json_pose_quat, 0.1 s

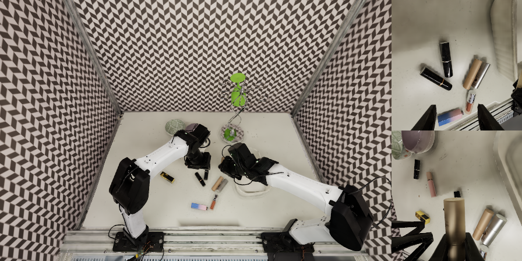R 274 -48 127, 43 43 -79, -21 -80 -56, 20. L 279 38 119, 1 -33 -94, -23 -92 32, 48. Camera -115 70 877, 63 0 -78, 0 -100 0
{"right": {"position": [0.274, -0.048, 0.127], "rotation": [0.266, -0.932, 0.167, -0.184], "gripper": 0.020}, "left": {"position": [0.279, 0.038, 0.119], "rotation": [0.167, 0.979, -0.114, 0.026], "gripper": 0.048}}

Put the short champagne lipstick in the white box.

{"right": {"position": [0.265, -0.098, 0.114], "rotation": [0.173, -0.961, 0.132, -0.168], "gripper": 0.000}, "left": {"position": [0.291, 0.033, 0.112], "rotation": [0.121, 0.983, -0.090, 0.101], "gripper": 0.044}}
